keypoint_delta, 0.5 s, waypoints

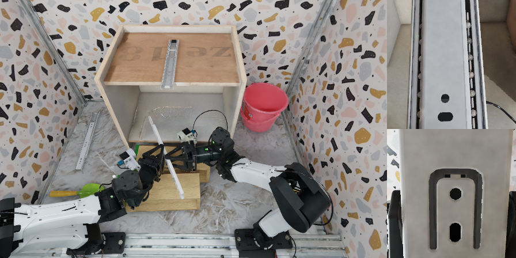R -84 627 361, -99 0 -17, 1 100 -1, 40. L -114 627 395, 38 3 93, 3 -100 2, 40. Camera 878, 0 79 62, 100 0 0

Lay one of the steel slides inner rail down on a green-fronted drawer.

R501489500501534497500455500 L446522494509549501494537486
